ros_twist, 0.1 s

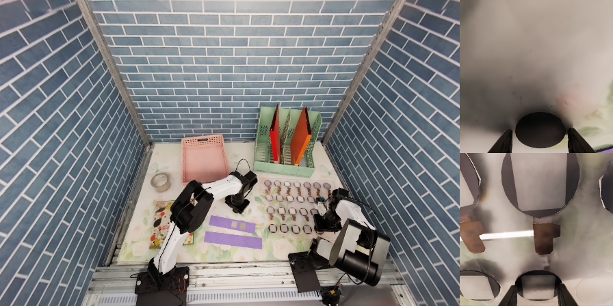R 118 -388 23, 0 -1 -100, -14 -99 1, 35. L 261 -18 16, -1 1 -100, -71 -71 0, 48. Camera -139 68 891, 66 -8 -75, -11 -99 1

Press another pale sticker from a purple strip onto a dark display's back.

right_twist: {linear: {x: -0.008, y: 0.045, z: 0.105}, angular: {x: 0.07, y: 0.02, z: -0.06}}
right_gripper: {position: 0.036}
left_twist: {linear: {x: 0.001, y: -0.001, z: 0.063}, angular: {x: 0.00, y: 0.00, z: 0.00}}
left_gripper: {position: 0.048}
